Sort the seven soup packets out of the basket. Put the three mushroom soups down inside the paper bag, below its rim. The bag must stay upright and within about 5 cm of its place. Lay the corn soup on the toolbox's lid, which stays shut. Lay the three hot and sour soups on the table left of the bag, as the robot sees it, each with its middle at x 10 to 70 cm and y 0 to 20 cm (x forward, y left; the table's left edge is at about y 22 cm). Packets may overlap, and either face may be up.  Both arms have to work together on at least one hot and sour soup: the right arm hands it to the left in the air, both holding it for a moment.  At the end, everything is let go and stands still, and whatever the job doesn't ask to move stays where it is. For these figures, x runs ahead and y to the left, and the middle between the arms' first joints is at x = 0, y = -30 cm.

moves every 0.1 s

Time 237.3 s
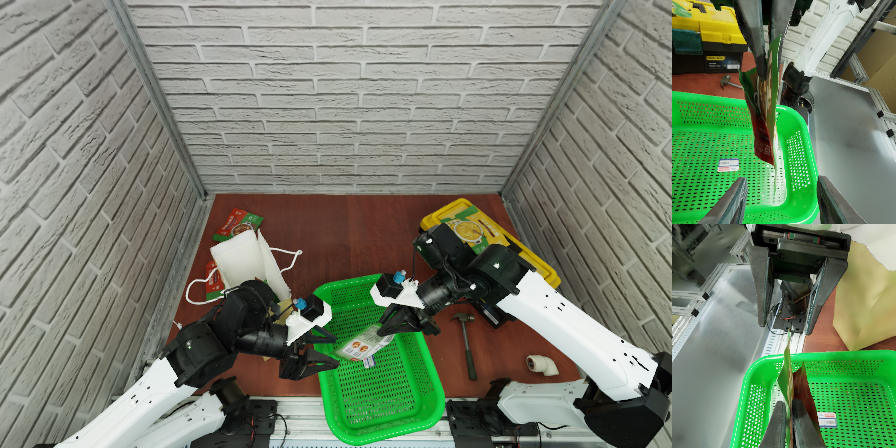C550 R524648307422553467475522594004 L504654300592540495509469405047

L511502506500496501500
L511503505500496500500
L511503506500496500500
L508502506500496500494
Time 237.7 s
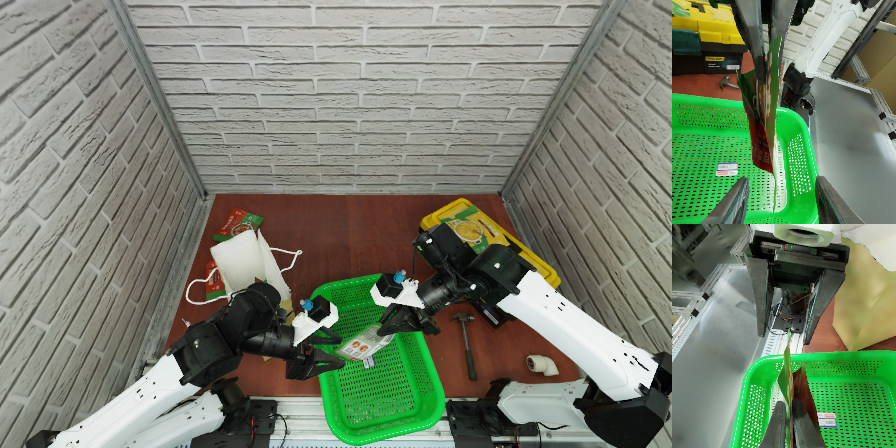C550 R524648307422553467475522594004 L507655300592540496509469405045

L505501506500496501494
L503500505500497501488
L502500504500497501488
L502500504500498500488
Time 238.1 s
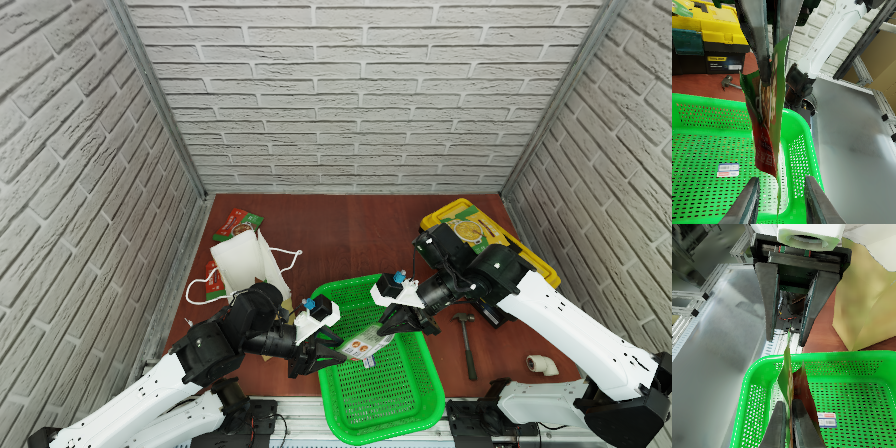C550 R524648307422553467475522594004 L508655301592540497510469405029

L502499503500498500488
L502499503500498500488
L502500502500499501488
L501500501500499500490
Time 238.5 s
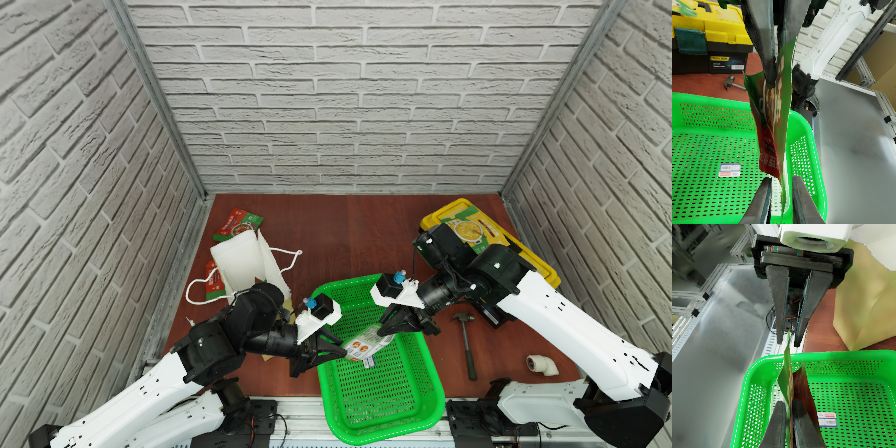C550 R524648307422553467475522594004 L508655301591540498512469406013

L500499501501500500493
L500497500501500499495
L500498500501500499495
L499498500
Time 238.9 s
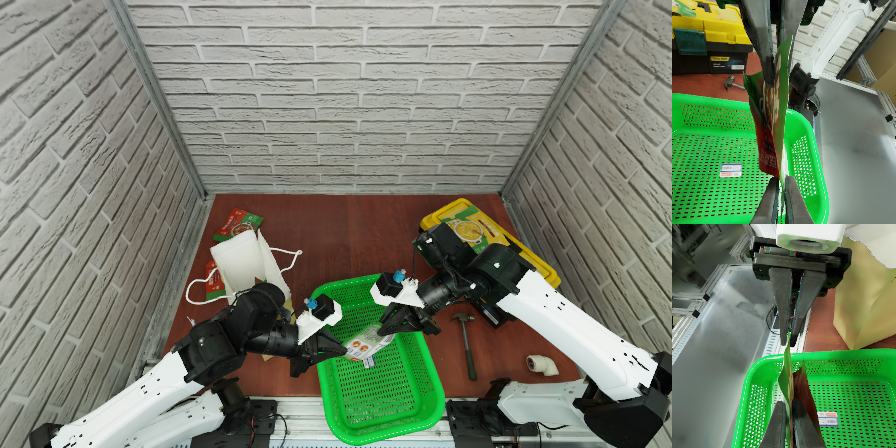C550 R524648307422553467476523594004 L508655301591541498511470405003

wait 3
L500499500498500500504
L500500500
L500499499
L500498499
hold
hold
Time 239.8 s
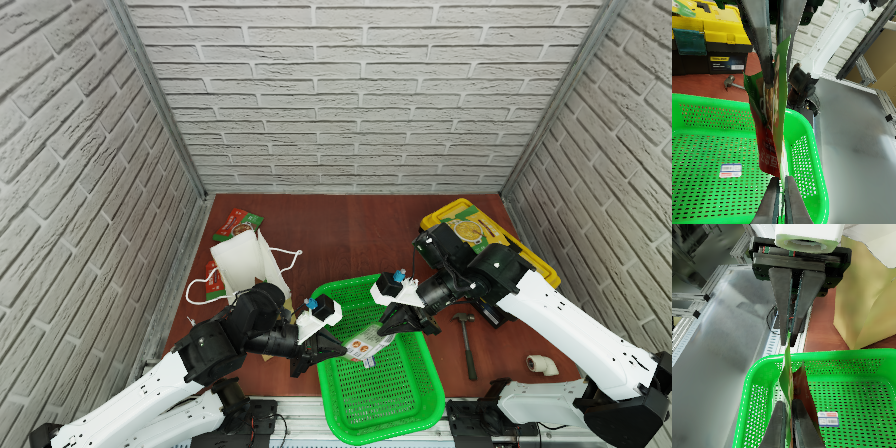C550 R524648307422553467476523594004 L508655301591541498511470405002

hold
hold
hold
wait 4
R500500500500500500522
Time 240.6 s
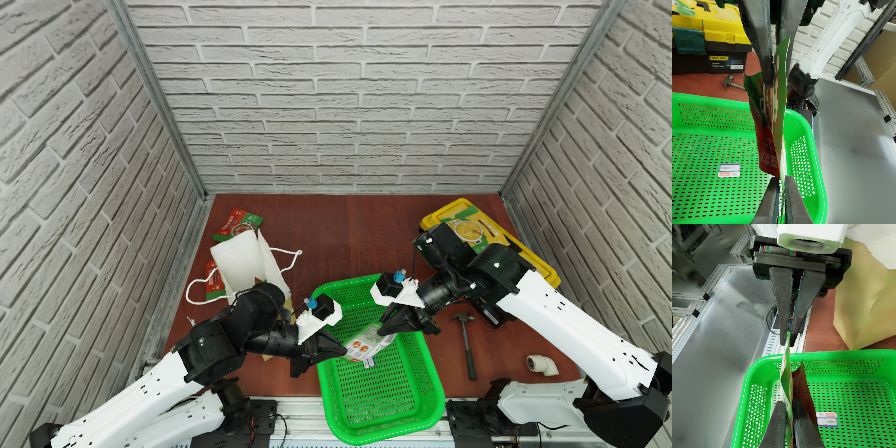C550 R524648307422553467475522594007 L508655301591541498512468406002

R500500500500500500522
R500500500498501500515
R500499498497501499500
R500499498496501499500 L500502500503501501500
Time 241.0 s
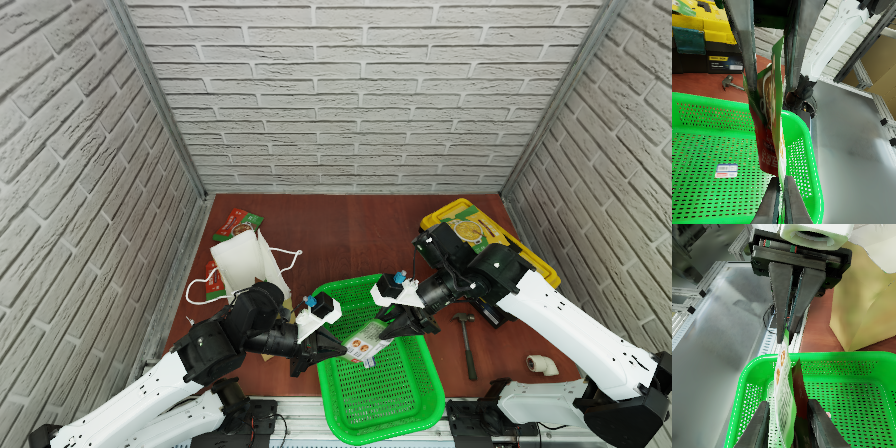C550 R524648308422554468474519595025 L508654301592540497512467406002

R500499498496501499500 L500502500503501501500
R502499499497501499515
R503498499497501499515
R511492502497500500508
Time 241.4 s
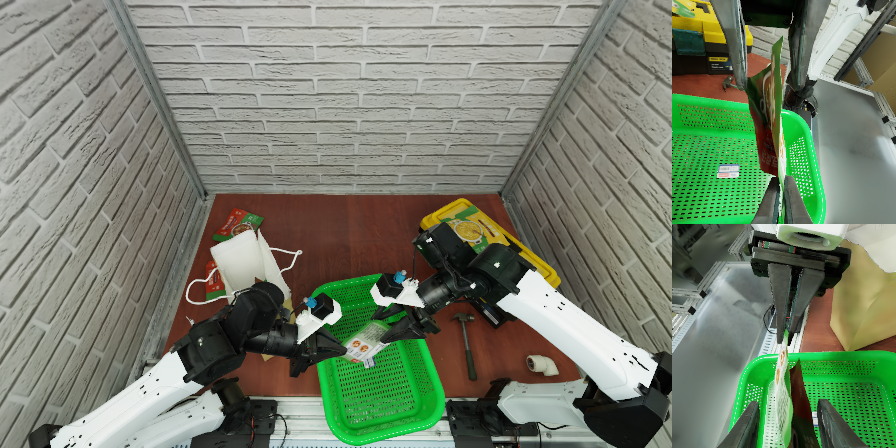C550 R524648308422554468475520595040 L508655301592540497511469406002

R520486505
R528484508498501499500 L492491507503495501500
R533488505498501497500 L485482513505492503500
R533499499497503494500 L477473518506489504500
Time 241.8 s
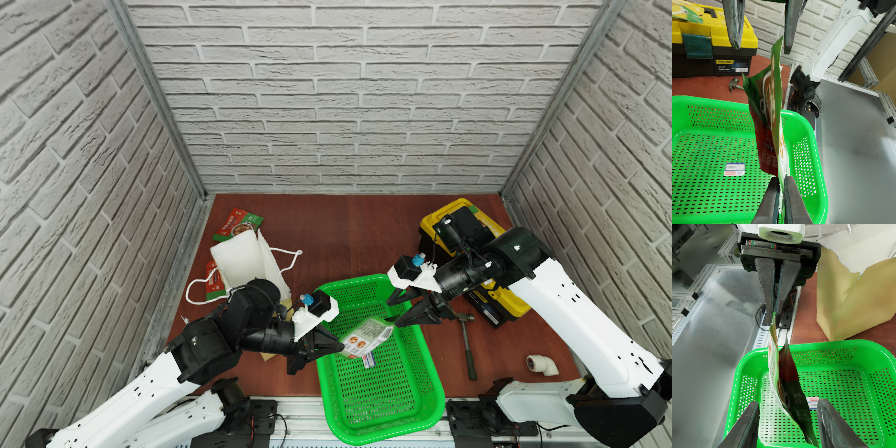C550 R531643314420555474480517596040 L507652302591541500513471405002

R531508496497505492500 L472473521507487505500
R529514495498507491500 L469477519506487507500
R523512494499506492500 L477491511503491507500
R524515496500507491500 L476492511502492508500
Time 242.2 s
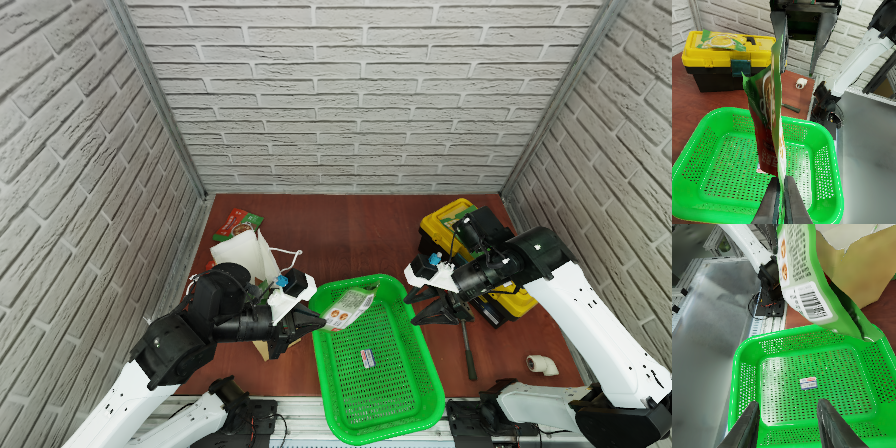C550 R539644315422559480489518598040 L498639309590541518527481406002

R525518499500509490500 L474492513502491508500
R528521502499511489500 L469484517504488508500
R523518500499509491500 L478488508503493506500
R523517499499509491508 L479489506502495506500
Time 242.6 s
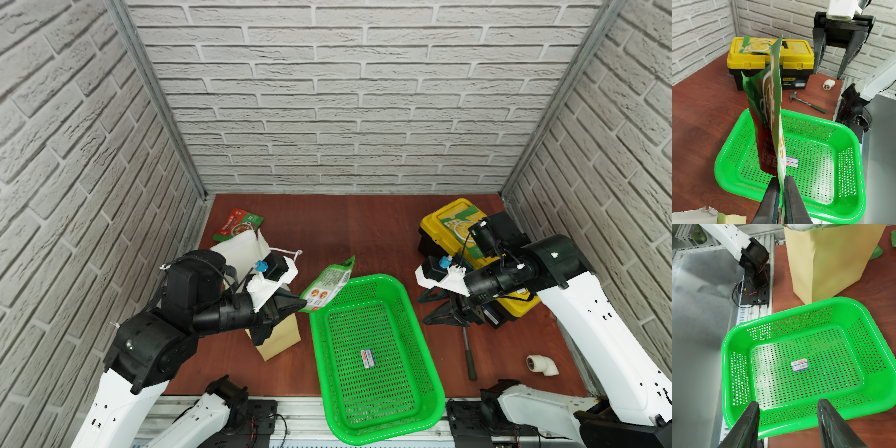C550 R546647317425565491501515599041 L489632315583545534542491410002

R524519499499510490508 L477491509501494506500
R528520501499512489500 L472486516502491506500
R522517499498509491500 L481490509501495504500
R523518499498510490517 L482492507501497504500
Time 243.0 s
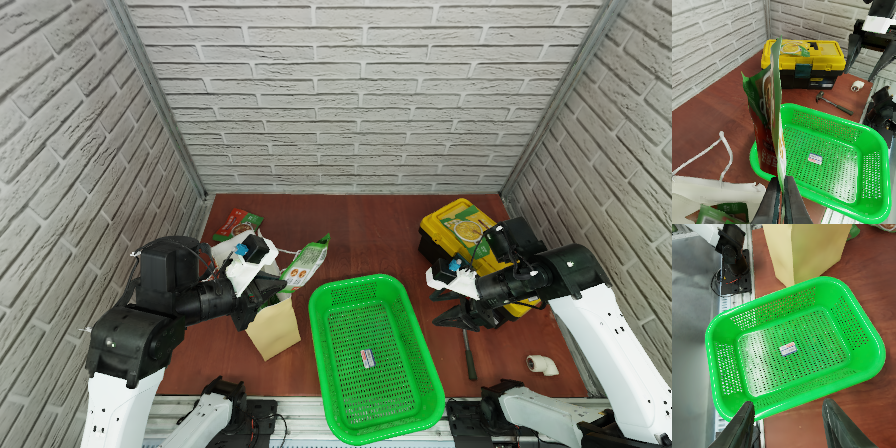C550 R553650318429571502513511599051 L480626321574547547554499416002

R524519499498511490517 L479493509501495505500
R528521500498513489509 L472489516502492505500
R522517499498510491500 L482493510501496503500
R522517499497510491516 L482498510500497504500
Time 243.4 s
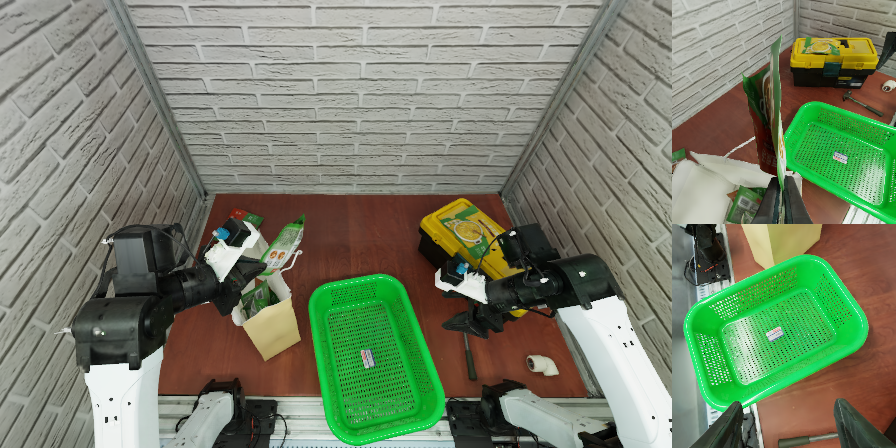C550 R559653320436576511524506597067 L471621328565549558564507423002

R524519500497511491516 L479500512500496504500
R528521500497513490509 L471497518501492505500
R522517498497510491500 L479499513500495503500
R517515497498508492510 L480504512499497503500
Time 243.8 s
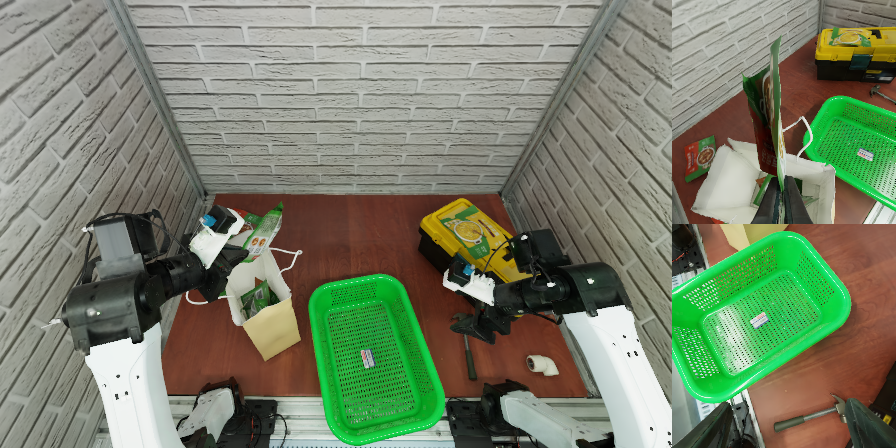C550 R566656321443580520535502594081 L462620334555552566571514431002

R515514497497507493510 L477506513499496504500
R517515498497508494505 L469507517500493505500
R514512499497507495500 L478506514500496504500
R509511497497504497500 L476510513500496504500
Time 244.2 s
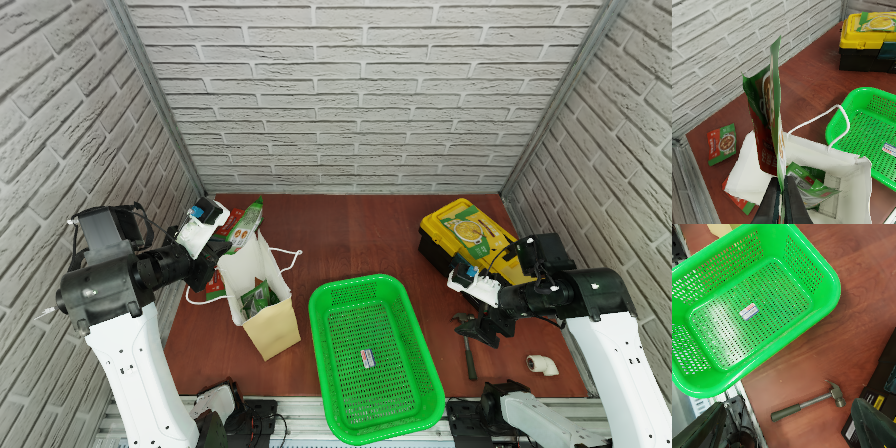C550 R570657322448582524541500591088 L453621340546555570575518436002

R504509496497502498500 L473512515500495506500
R503508496497501498500 L465514517500492507500
R503507496497501499500 L473513515499494506500
R502507496497501499500 L470519516498494506500
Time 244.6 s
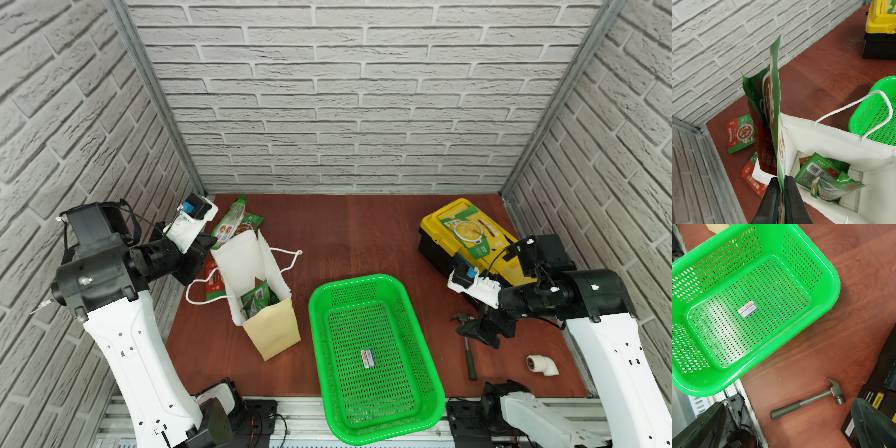C550 R571658321449583524542500591088 L444623344537557573577525442002

R502506496497501499500 L466523516498494507500
R501504497 L460526517498492508500
R501502498 L468522514498494506500
R500501498 L469523512498495507500
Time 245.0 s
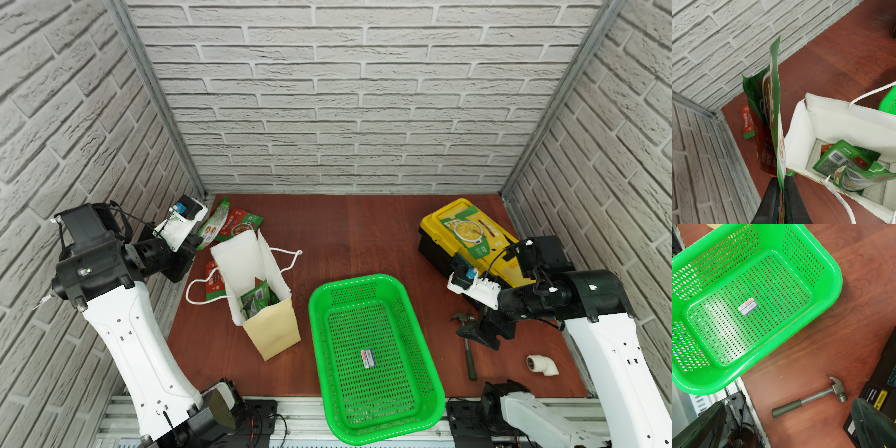C550 R571659321450584523543501590088 L435629347528560575579529447002

R500501498 L467526511498494508500
L462532512497493508500
L470527510497495506500
L470528508498495507500
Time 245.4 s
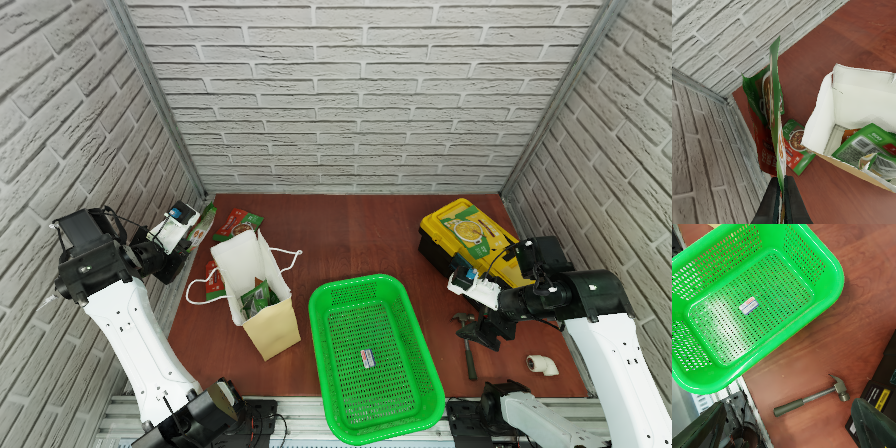C550 R571660321450584522543502590088 L425636350518564575579536451002

L470531506499495508500
L466537505498494509500
L474528503499495508500
L476527502500496509500
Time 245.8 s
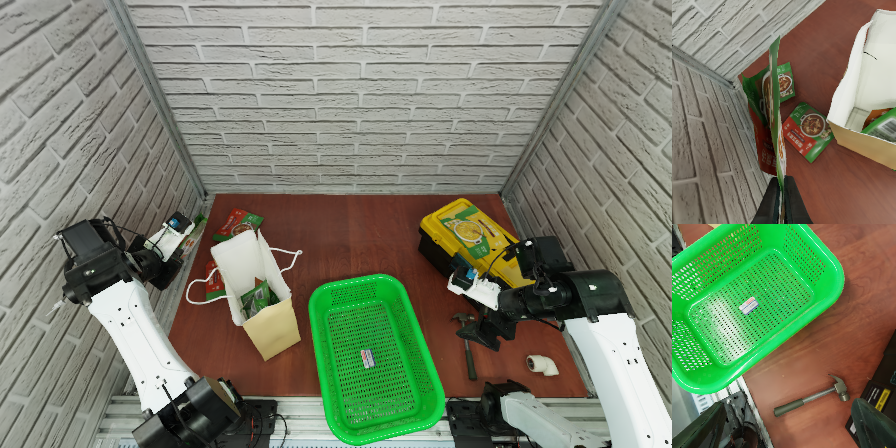C550 R571660321450584522543502590088 L416646352510567573579540453002

L476530500501497510500
L474538498500496510500
L479530499500497508500
L481530498502498509500
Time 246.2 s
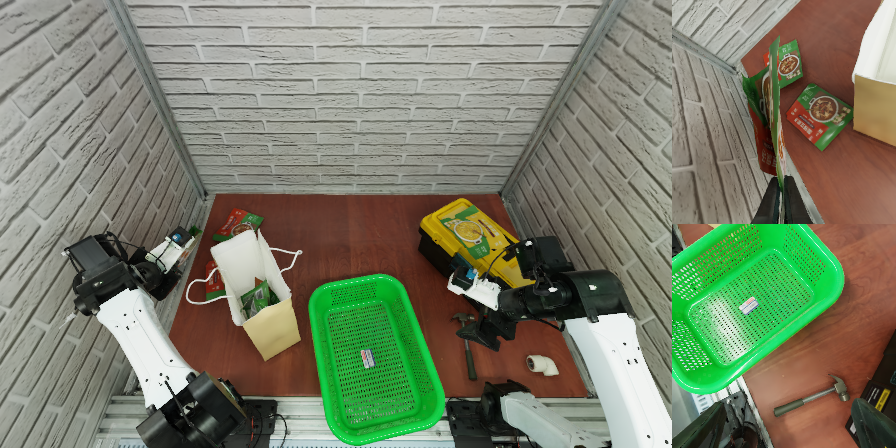C550 R571660321450584522543502590088 L410656351502569573576546454002

L483532496503498510500
L483541493503498511500
L486531495502499508500
L488529495503500509500
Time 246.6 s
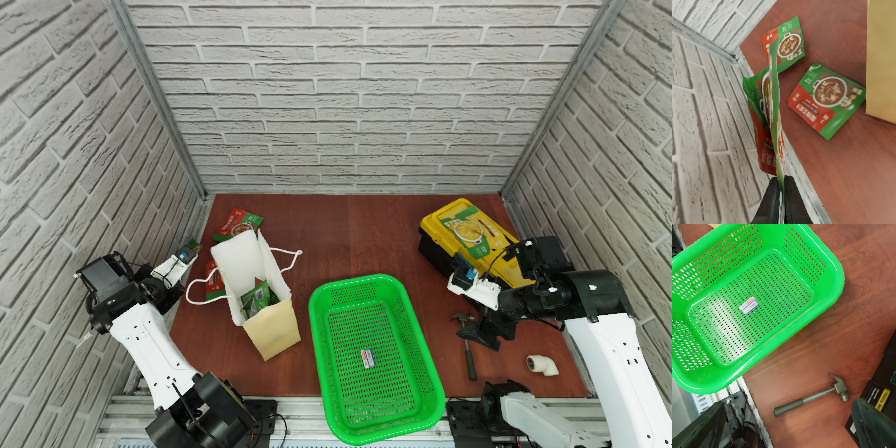C550 R571660321450584522543502590088 L407667349496569573573551455002

L490530494504501511500
L493541490503502511500
L495532492502502508500
L496530493503503509500
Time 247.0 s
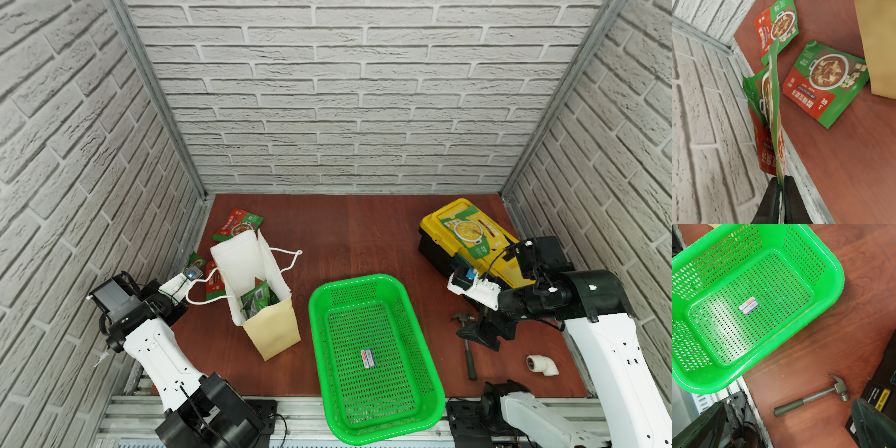C550 R571660321450584522543502590088 L405679345491567574567559455002

L499531492504504510500
L504540488504505510500
L505531491503505507500
L507528493504507508500
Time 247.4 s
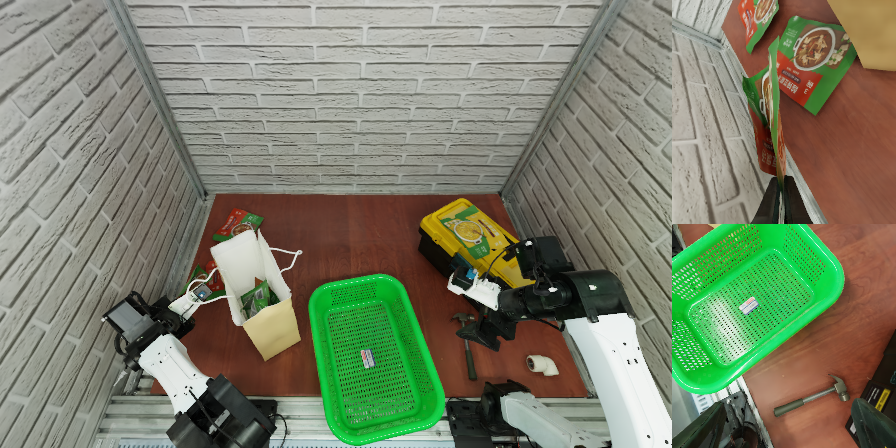C550 R571660321450584522543502590088 L405691341487566574560565453002

L508527494505508509500
L512534491504508508500
L511527493503506505500
L508521497504505504500
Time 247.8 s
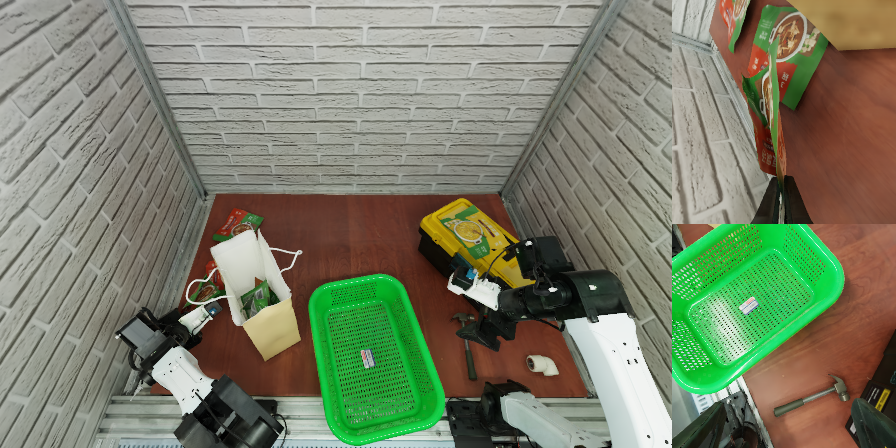C550 R571660321450584522543502590088 L407700338486565575552569450002

L506517499504504503500
L506519499504503501500
L507517499503503500500
L506515500503502499500
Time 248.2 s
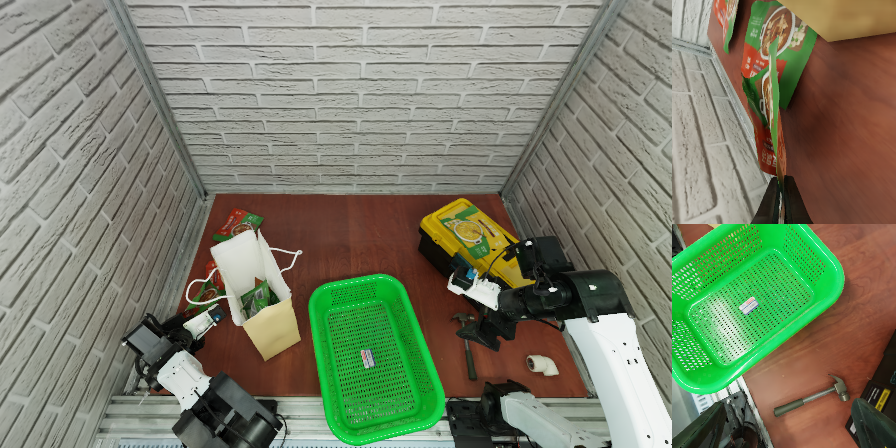C550 R571660321450584522543502590088 L407704338485563576547572450002

L506513500503502498500
L506514500502501497500
L506515499502501496500
L507515499502501497500
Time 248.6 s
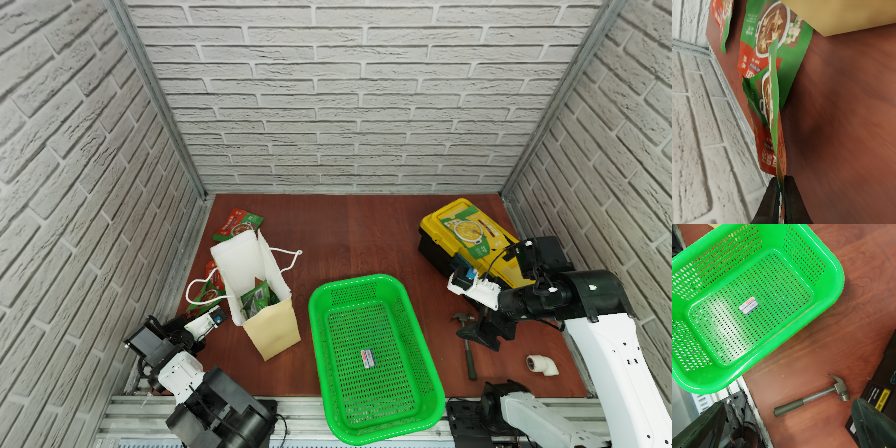C550 R571660321450584522543502590088 L407707338485562577546573450002

L507515499502501496500
L508512499502501497500
L507509499502501497500
L507507499502501497500
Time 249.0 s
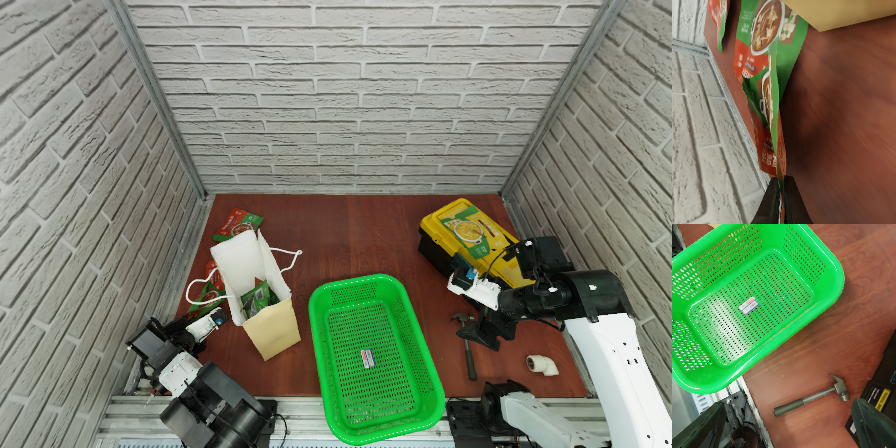C550 R571660321450584522543502590088 L407709338484561577546574451002

L508507498501501496500
L509508497501501495500
L510508497501500495500
L508507498500500495500
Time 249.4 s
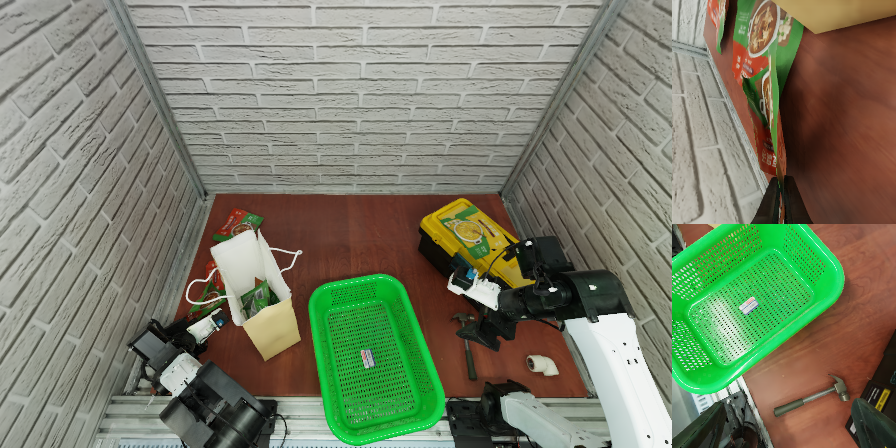C550 R571660321450584522543502590088 L407710338485561578546574451002

L506504499500500496500
L503501500
L502501500
L502501499
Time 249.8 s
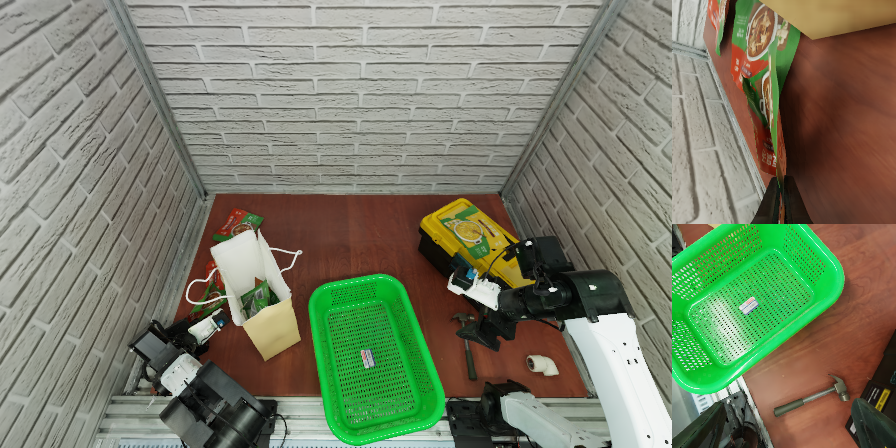C550 R571660321450584522543502590088 L408710338487561578548573451002

L502502499
L501502499
hold
hold
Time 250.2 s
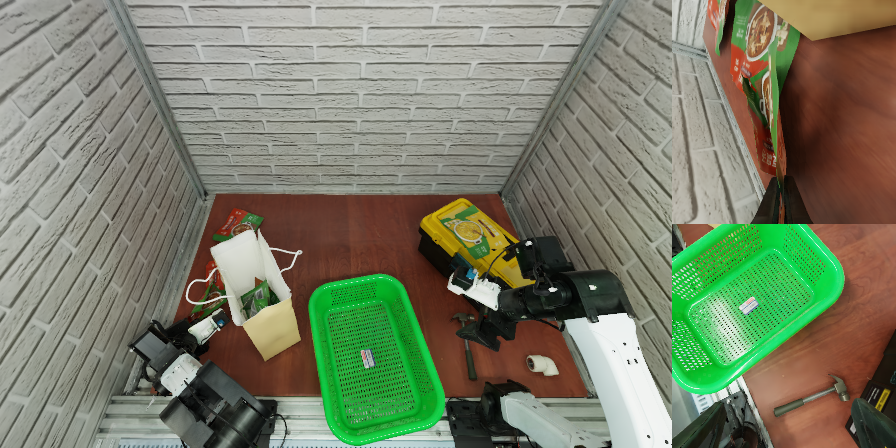C550 R571660321450584522543502590088 L409710338487561578548573451002

L501501499500500500519
L500500500500500500519
L500500500500500500520
L500501500500500500508
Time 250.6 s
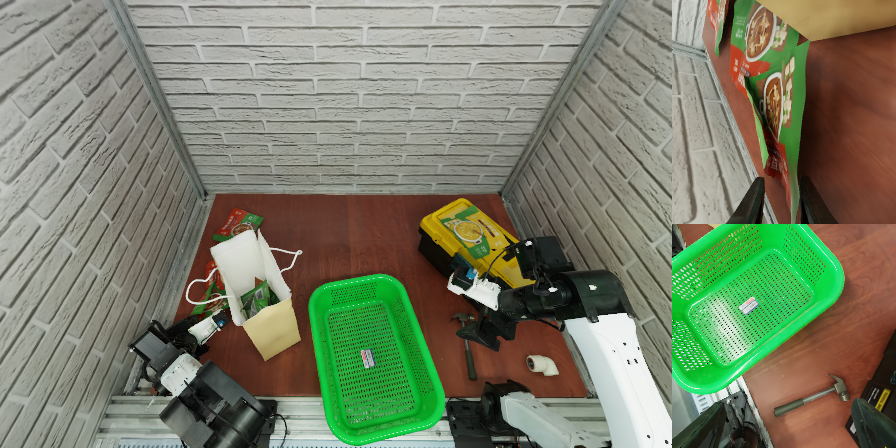C550 R571660321450584522543502590088 L409710338487561578548573451025

L500494492
L500487485
L499477480500500501508
L501470481500502501508
